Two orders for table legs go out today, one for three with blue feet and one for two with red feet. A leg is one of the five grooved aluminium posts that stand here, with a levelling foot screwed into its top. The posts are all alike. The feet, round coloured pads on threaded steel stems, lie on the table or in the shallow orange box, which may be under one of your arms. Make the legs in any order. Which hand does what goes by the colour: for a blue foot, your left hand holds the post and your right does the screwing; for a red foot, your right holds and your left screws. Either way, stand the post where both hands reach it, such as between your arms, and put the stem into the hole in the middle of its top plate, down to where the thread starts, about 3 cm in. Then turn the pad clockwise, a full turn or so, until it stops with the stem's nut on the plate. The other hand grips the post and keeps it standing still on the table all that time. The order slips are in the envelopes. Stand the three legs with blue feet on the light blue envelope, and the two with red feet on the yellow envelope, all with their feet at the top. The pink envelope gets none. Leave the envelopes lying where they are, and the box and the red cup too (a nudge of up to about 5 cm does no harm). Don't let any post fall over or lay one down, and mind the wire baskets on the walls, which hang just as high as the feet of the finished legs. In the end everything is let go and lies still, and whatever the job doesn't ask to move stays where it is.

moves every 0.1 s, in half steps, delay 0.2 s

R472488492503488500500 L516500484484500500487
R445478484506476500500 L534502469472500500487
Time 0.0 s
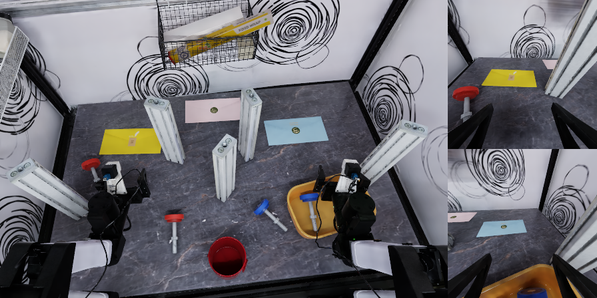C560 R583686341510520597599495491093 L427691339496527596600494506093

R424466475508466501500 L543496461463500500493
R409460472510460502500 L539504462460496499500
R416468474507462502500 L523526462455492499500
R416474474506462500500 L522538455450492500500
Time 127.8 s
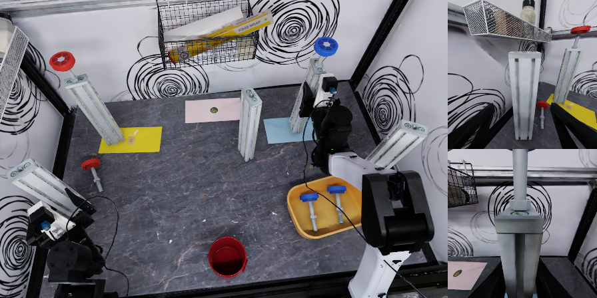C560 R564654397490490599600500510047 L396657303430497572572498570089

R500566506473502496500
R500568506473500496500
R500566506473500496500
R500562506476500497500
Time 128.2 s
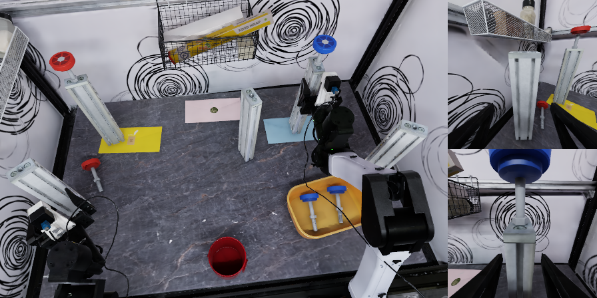C560 R564651396490485598600500510059 L396657303430497572572498570089

R502556475479500497500
R506548445482500497500
R508536420483500499500
R508494410492500499500
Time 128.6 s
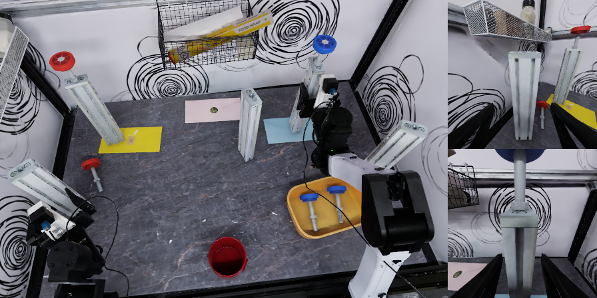C560 R564659395490494599600500510059 L396657303430497572572498570089

R508464410500500500500
R506478411486500499500
R506506414468502496500
R503528419454502495500
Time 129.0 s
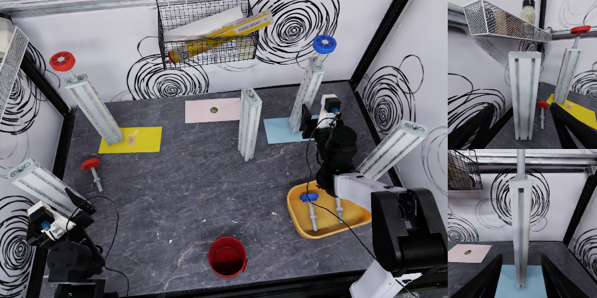C560 R566663381490502599600500510059 L396657303430497572572498570089

R504544421445502494500
R500564419437502493500
R499580415431500493500
R498584410430502494500
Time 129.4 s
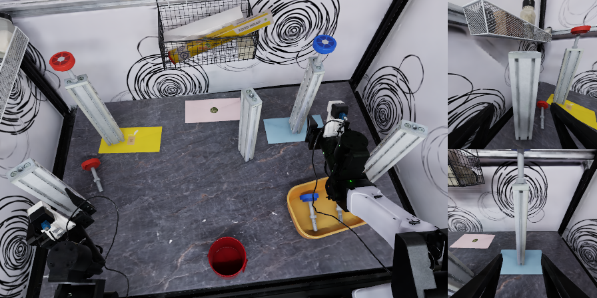C560 R567661369491518598600499509059 L396657303430497572572498570089

R499576409431502493500
R499562409435502494500
R501548411438502495500
R502544409438502495509
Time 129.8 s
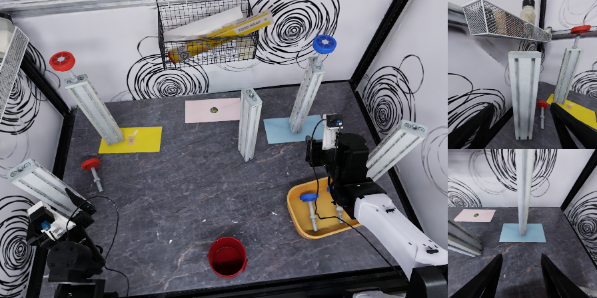C560 R567671359492545589600498509059 L396657303430497572572498570089

R502544407438502495509
R501546402438502495506
R503544398438502495500
R502542399440502493500
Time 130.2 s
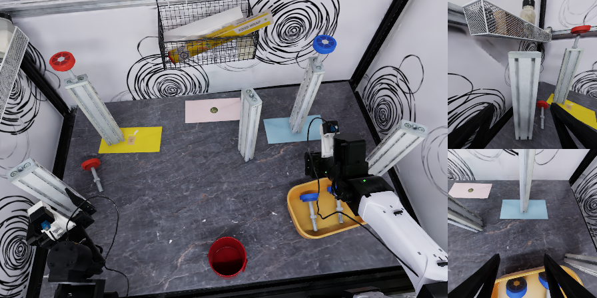C560 R567679346494571570600498510067 L396657303430497572572498570089

R501536405444502495500
R500530422452502496500
R502532431458502496500
R500528440463502497500
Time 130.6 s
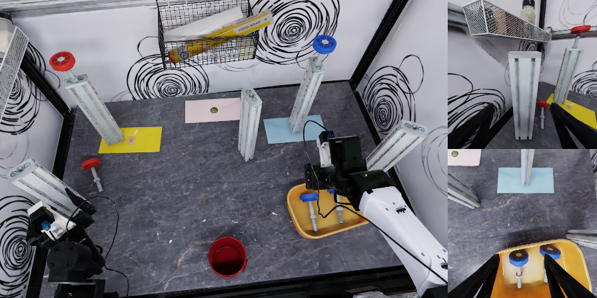C560 R567684335497586550600498510068 L396657303430497572572498570089

R499522446467502499500
R497516456473500499500
R496510464479500500500
R497510471482500500500
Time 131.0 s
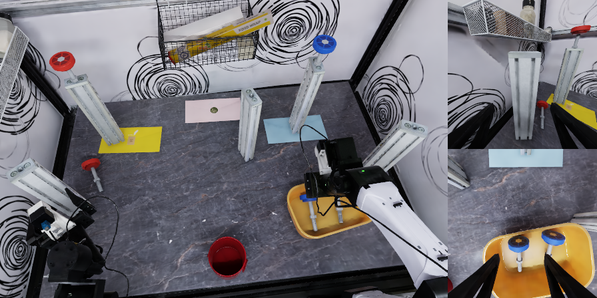C560 R568688328499593537600498509068 L396657303430497572572498570089

R495510475484500500500
R495512478484500500500
R493514480486500502500
R495510481487500500500
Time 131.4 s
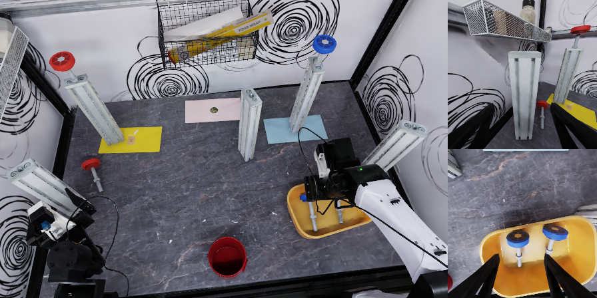C560 R568691325500595530600497509068 L396657303430497572572498570089

R493506482490500501500
R493502482491500502500
R494500484491500502500
R496500483491500502500
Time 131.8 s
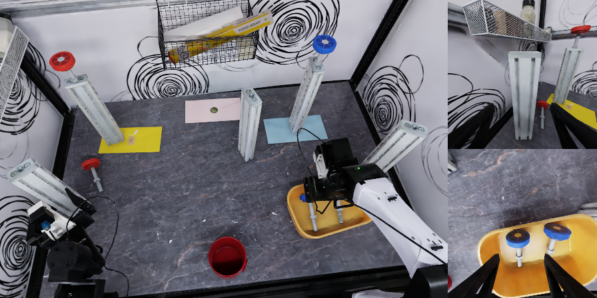C560 R568692325500596528600497509068 L396657303430497572572498570089

R496500483493500501500
R496500485493500501500
R496498493
R497496497
hold
